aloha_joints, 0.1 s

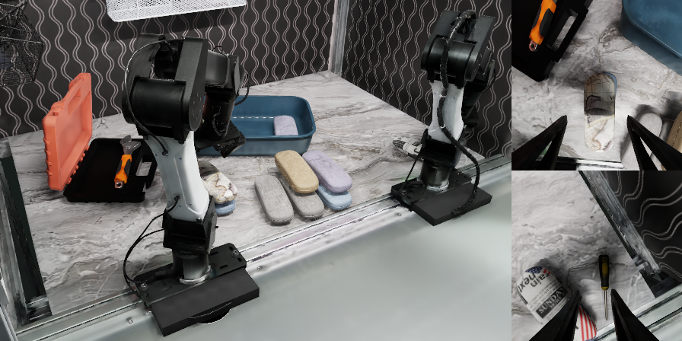R joints -64 60 28 -37 -14 -29, 128 -476 55, 35 -19 -92, -53 -85 -2, 42. L joints -41 74 49 -50 -15 -44, 225 170 112, 36 4 -93, 8 -100 -1, 88. Camera -608 517 667, 73 -41 -55, -48 -87 1
[-0.724, 1.293, 0.862, -0.868, -0.269, -0.763, 0.93, -1.111, 1.053, 0.483, -0.646, -0.244, -0.512, 0.44]

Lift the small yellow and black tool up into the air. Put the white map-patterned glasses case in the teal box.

[-0.724, 1.293, 0.862, -0.868, -0.269, -0.763, 0.94, -1.160, 1.077, 0.493, -0.606, -0.279, -0.591, 0.44]
